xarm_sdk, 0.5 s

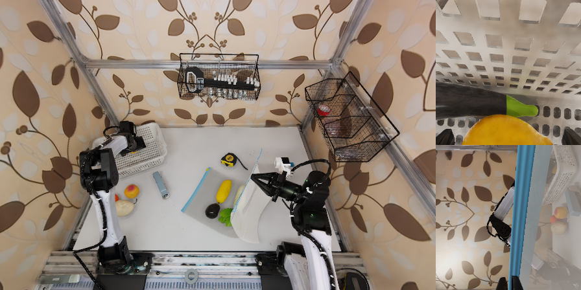R 208 -176 314, 44 90 -3, -1 -3 -100, 3. L 552 418 32, 46 26 -85, 49 -87 0, 83. Camera -114 -57 882, 63 1 -78, 0 -100 -1
right.set_servo_cartesian([208.3, -175.6, 314.2, -91.7, -0.2, -26.3])
right.set_gripper_position(31)
left.set_servo_cartesian([552.5, 418.1, 32.0, 179.9, -31.7, 29.6])
left.set_gripper_position(758)

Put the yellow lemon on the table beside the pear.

right.set_servo_cartesian([208.1, -175.5, 314.1, -91.7, -0.2, -26.2])
right.set_gripper_position(7)
left.set_servo_cartesian([553.7, 419.1, 31.5, 179.2, -32.1, 30.0])
left.set_gripper_position(602)
